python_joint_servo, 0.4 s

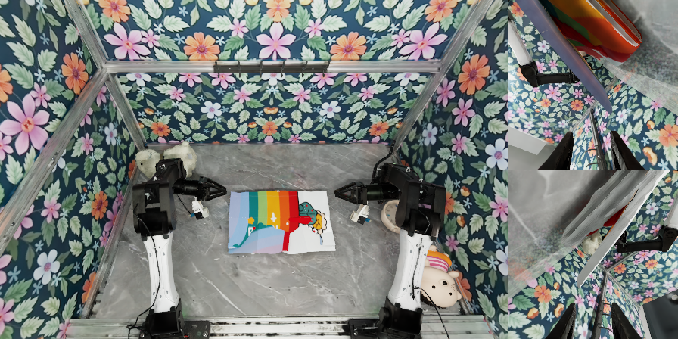R joints -13 142 106 -87 -76 99, 426 -236 85, 10 97 -20, -71 21 67, 36. L joints 6 140 108 -82 77 -104, 430 184 100, 1 -98 -21, 77 14 -62, 36. Camera -94 77 902, 61 -1 -79, -1 -100 0
right.servo_j([-0.221, 2.480, 1.851, -1.518, -1.333, 1.725])
right.gripper.move(0.036)
left.servo_j([0.098, 2.448, 1.885, -1.439, 1.352, -1.814])
left.gripper.move(0.036)

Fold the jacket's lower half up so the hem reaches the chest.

right.servo_j([-0.279, 2.261, 1.564, -1.500, -1.313, 1.485])
right.gripper.move(0.052)
left.servo_j([0.144, 2.260, 1.593, -1.454, 1.324, -1.546])
left.gripper.move(0.051)
